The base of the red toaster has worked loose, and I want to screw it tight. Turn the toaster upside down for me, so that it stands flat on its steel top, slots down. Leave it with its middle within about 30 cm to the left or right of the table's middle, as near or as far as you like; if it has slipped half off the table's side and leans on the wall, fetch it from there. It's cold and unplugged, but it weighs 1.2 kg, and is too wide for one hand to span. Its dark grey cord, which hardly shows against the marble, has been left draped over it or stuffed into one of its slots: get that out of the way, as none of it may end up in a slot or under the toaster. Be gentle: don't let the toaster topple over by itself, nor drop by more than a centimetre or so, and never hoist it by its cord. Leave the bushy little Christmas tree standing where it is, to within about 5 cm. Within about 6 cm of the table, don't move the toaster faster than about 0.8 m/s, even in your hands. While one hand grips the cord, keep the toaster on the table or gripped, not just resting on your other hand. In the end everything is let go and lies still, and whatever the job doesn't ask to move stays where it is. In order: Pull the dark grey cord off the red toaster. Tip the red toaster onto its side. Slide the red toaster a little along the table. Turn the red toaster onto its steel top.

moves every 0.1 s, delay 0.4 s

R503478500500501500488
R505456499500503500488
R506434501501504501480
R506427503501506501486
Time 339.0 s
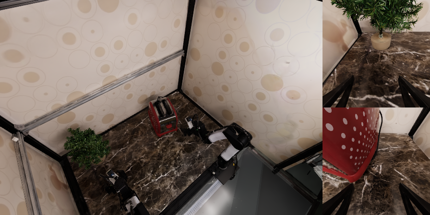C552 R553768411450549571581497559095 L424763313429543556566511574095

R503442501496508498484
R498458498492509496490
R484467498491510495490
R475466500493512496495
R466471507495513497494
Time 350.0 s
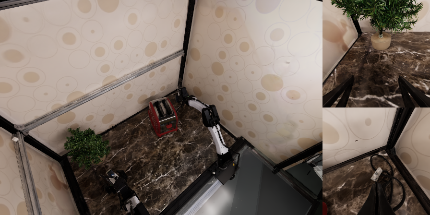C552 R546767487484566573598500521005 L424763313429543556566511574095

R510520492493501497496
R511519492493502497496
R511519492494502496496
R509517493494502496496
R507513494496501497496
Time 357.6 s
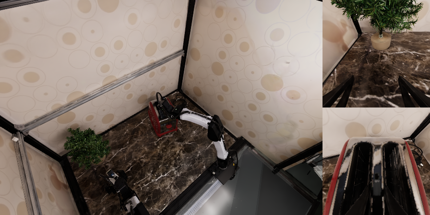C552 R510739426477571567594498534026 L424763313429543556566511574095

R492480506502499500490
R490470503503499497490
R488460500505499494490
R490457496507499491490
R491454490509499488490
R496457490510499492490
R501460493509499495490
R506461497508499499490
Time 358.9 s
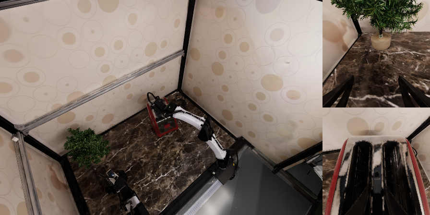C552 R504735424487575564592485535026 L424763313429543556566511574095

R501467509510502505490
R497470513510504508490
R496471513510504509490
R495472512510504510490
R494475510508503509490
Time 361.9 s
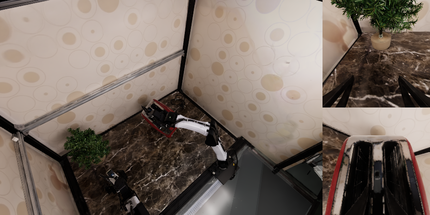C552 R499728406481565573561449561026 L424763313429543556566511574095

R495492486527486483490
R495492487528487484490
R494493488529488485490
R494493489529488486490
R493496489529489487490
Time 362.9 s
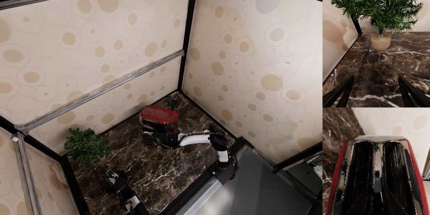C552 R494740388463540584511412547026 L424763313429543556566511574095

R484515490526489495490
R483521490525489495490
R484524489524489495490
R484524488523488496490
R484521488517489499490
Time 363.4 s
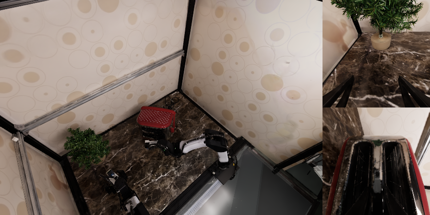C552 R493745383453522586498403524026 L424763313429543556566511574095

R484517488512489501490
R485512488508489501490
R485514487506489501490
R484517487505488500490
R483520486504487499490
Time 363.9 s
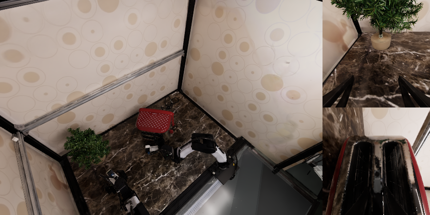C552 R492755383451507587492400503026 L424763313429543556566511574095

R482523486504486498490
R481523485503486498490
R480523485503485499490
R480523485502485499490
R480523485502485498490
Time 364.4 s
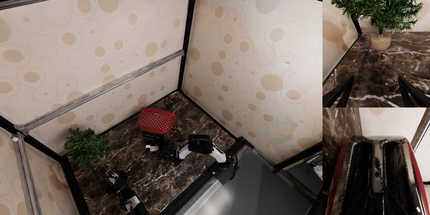C552 R494756384454502589496400501026 L424763313429543556566511574095

R479521485502485497490
R479521484503485496490
R479521484503485496490
R479521485503485496490
R479520485502485496490
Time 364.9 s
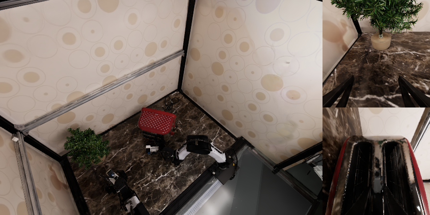C552 R494758384455501589500400501026 L424763313429543556566511574095

R479519486502485496490
R481517487501485496490
R482516487500486496490
R483515487499486496490
R483514488498486496490
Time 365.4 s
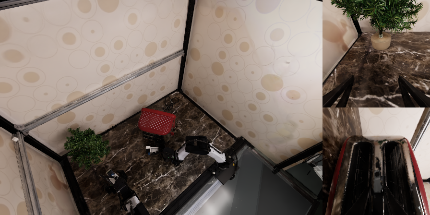C552 R494759384455499589500400499026 L424763313429543556566511574095

R483514488498486497490
R484513488498487497490
R485513489498488497490
R487513490498489497490
R489512492498491497490
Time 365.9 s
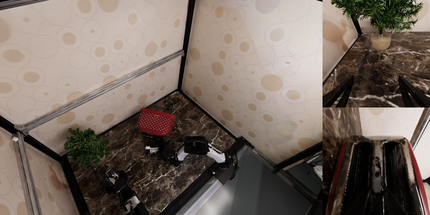C552 R493760383454497589499400497026 L424763313429543556566511574095

R491512493498492497490
R493512494498494497490
R495512495498495497490
R497512496498497497490
R499512497498498497490
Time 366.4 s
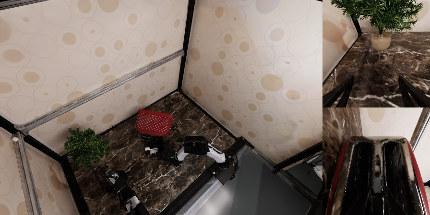C552 R491760382448497586499400497026 L424763313429543556566511574095

R500511498498498497490
R500511498498499497490
R500511498498499497490
R500507499498499497514
R500503499498499497512
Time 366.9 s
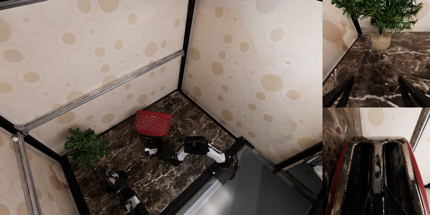C552 R489760381445497584500400497026 L424763313429543556566511574095

R500503499499499497511
R511501508502507493500
R518500507504513492500
R521500501505516491500
R522499494505517491500
R523499491506518490500
R525494495504519491500
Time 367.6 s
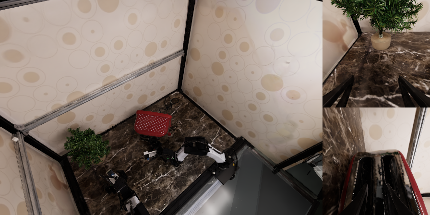C552 R483761375433499574505400503037 L424763313429543556566511574095

R527489500503521491500
R527472503499521491500
R527454504495521493500
R527439508489520495500
R528438512486520494500
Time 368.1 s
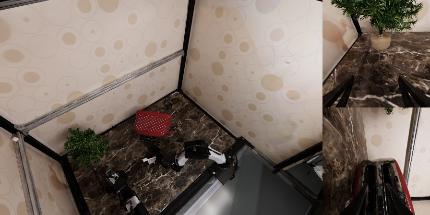C552 R481762363429500570504400505037 L424763313429543556566511574095

R529445522479519492500
R532453530474517489500
R535462537471514487500
R538467543469512487500
R543482559471511486505
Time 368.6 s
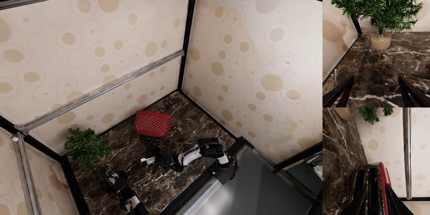C552 R480740355428511569511404527037 L424763313429543556566511574095

R545495568473510487505
R547506574475508487508
R544506575476505489506
R541500573476503493508
R538494570477502496506
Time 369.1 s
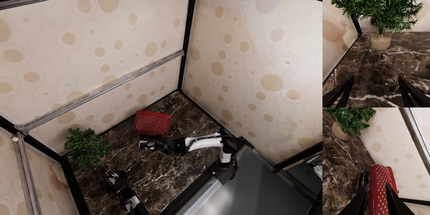C552 R481719363427540556515430570041 L424763313429543556566511574095

R535502568479501496507
R532517565480499494500
R532534563480498491500
R532541563481498491500
R528532544490499491500
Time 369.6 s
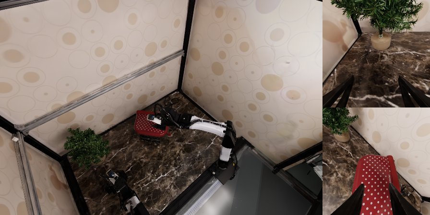C552 R491715390426558534519469593053 L424763313429543556566511574095

R523522524499499491500
R519512510506500490500
R514506508511500491500
R516506513513502490500
R517508517513503490500
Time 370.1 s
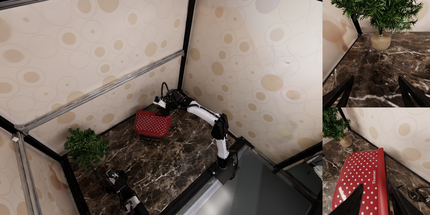C552 R497722412423563511518504598056 L424763313429543556566511574095

R517507518513504490500
R515505518513504492500
R512503516513503493500
R509501514511503495500
R508500511508503496500
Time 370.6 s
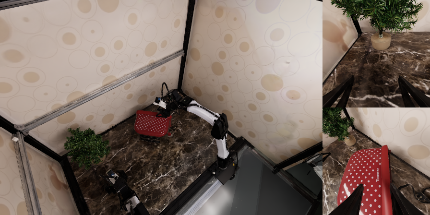C552 R497723410424565506514508599056 L424763313429543556566511574095

R506498508506503497500
R504498505503502499500
R503498503
R501500501
hold
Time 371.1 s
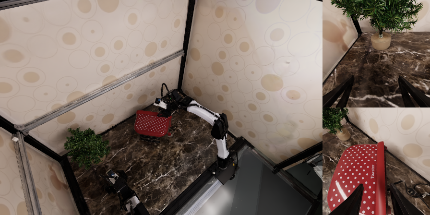C552 R499725412428568513515498599056 L424763313429543556566511574095

R500503500
R500502500
hold
hold
hold
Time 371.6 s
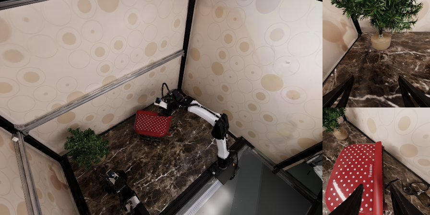C552 R500724413429568515517495599056 L424763313429543556566511574095

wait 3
R488507503
R477515506500501500500
R469521509500501500495
R467528512499502499495
R471529508
R478527505
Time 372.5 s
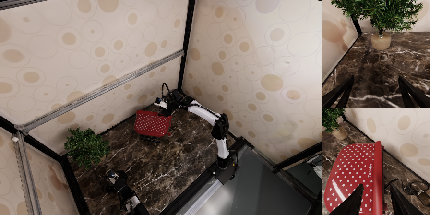C552 R500724414428568516517495598056 L424763313429543556566511574095

R484521504
R486519504
R488518503
R489523501
R490527500499501497500
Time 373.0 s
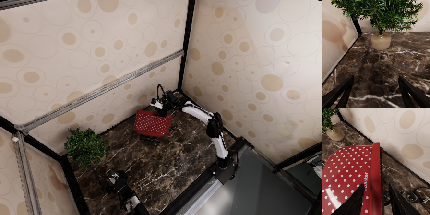C552 R493731417428568516518497598052 L424763313429543556566511574095

R491530499499500496500
R491532499499500496500
R491532500499500496500
R492529500499500496500
R493526499499500496500
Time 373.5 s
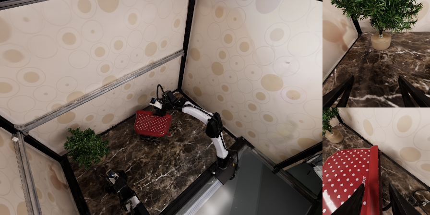C552 R491731418427566518519495598052 L424763313429543556566511574095

R493523498499500496460
R494522498498500496460
R494521498499500497469
R496521502499501496477
R496521502499501497477
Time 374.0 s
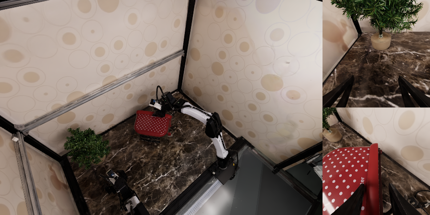C552 R490734419427566517519495598042 L424763313429543556566511574095

R496520502499501497477
R496520502499501497490
R496520501499501497490
R496520501499501497490
R496520501499501497490
R496520501499501497490
R497519501498501497490
R500519500498501496490
R502519499497500495490
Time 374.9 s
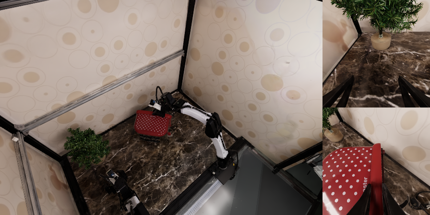C552 R489734418427566517518495598024 L424763313429543556566511574095

R503519498497500494490
R504519497497500494490
R506519496497500494490
R506519496497500494490
R506519496497500494490
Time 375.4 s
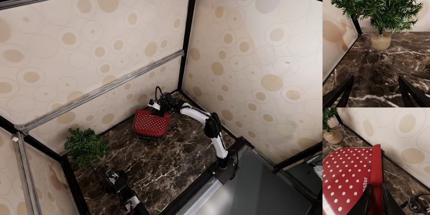C552 R487734419425564518519494598024 L424763313429543556566511574095

R502506493500500493490
R498494490503501493490
R497487479509501492490
R499481469514501491490
R499475458520499491490
R499469449523497491490
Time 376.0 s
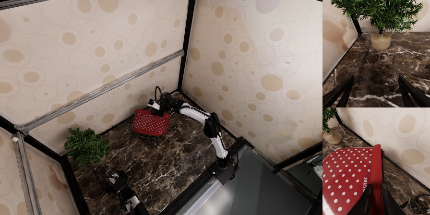C552 R486734419425564518519494598024 L424763313429543556566511574095

R499467452521494493490
R503462460520496496500
R507450470522499500500
R500500500500500500500
R500500500500500500500
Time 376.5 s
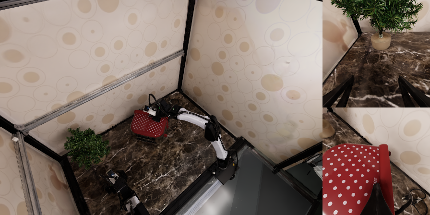C552 R482735407434568531519475595000 L424763313429543556566511574095

R500497503
R508498500
R510498498497499498500
R510498498497499498500
R512488502492499499523
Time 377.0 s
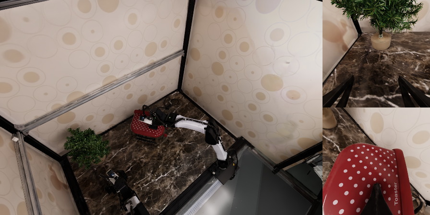C552 R478736399436567538515462591000 L424763313429543556566511574095

R515478506488500501523
R518477513481500502528
R520477516477500505513
R521477522475500507514
R522478524473501509508
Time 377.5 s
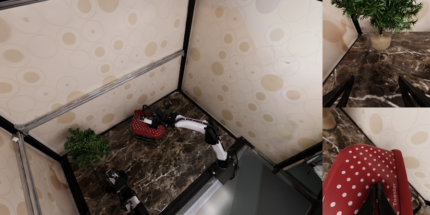C552 R478736400436567538516463592015 L424763313429543556566511574095

R520477525473500510511
R521478527473501511508
R522484530479503509507
R522492528484505506500
R520502519490505503500
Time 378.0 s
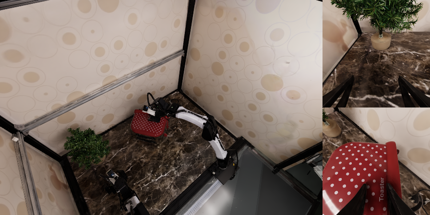C552 R482735408434573519518491598043 L424763313429543556566511574095

R517510514494505500500
R516510512497505499500
R520512513498506497500
R523517514498506496500
R525520514498506495500
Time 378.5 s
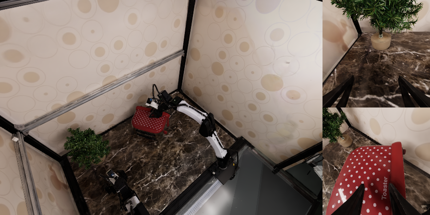C552 R484733414426567501516516597051 L424763313429543556566511574095

R525520515497507493500
R525522516497507492500
R527525515496507491500
R529528514496507491500
R529530514496507490500
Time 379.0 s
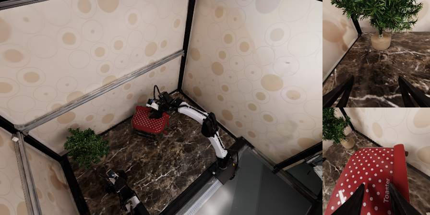C552 R484734413422562501513515598051 L424763313429543556566511574095

R530532513495507489500
R530532513494508488500
R530532513494508488500
R530532513494508487500
R530532513493508487500
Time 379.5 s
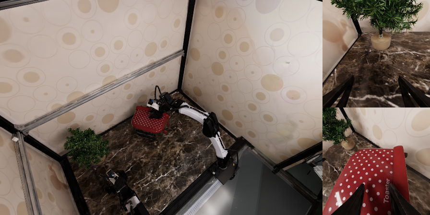C552 R484734413420560502512514598051 L424763313429543556566511574095

R530532513493508487500
R530532513493508487500
R530532513493508487500
R530532513493508486500
R520513506493509487500
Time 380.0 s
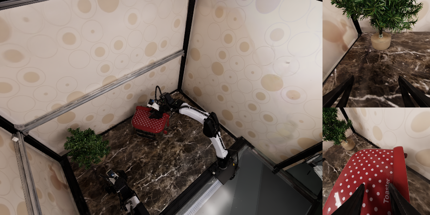C552 R484734413419559502512513598051 L424763313429543556566511574095

R509493499493511487500
R513479500494513488500
R518466501496513491500
R525460507498511496500
R525455509500509500500
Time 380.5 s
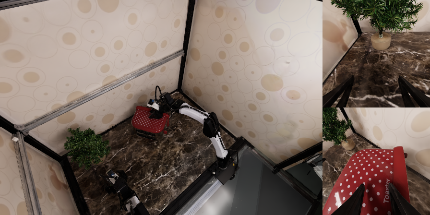C552 R484734413420560502513514598051 L424763313429543556566511574095

R524459515502507503500
R524461519503506505500
R523462520503505506500
R522462517503505506500
R519465513504503506500
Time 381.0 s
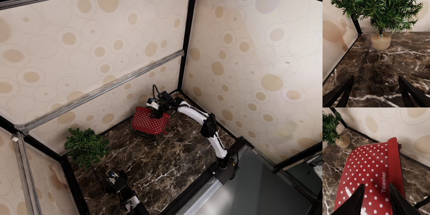C552 R487732413429571506526518595052 L424763313429543556566511574095

R516466509504502506500
R512462505504500507500
R509456505506499509500
R508456506506499509500
R509457507506498510500
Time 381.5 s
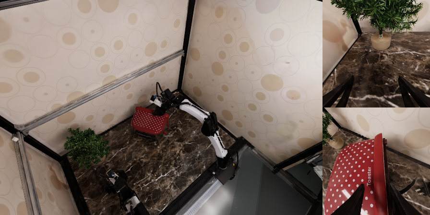C552 R492735420432572510533518593052 L424763313429543556566511574095

R508455506506498510500
R507455505507498510500
R506455503507498509500
R506454503507499509500
R507454503507499508500
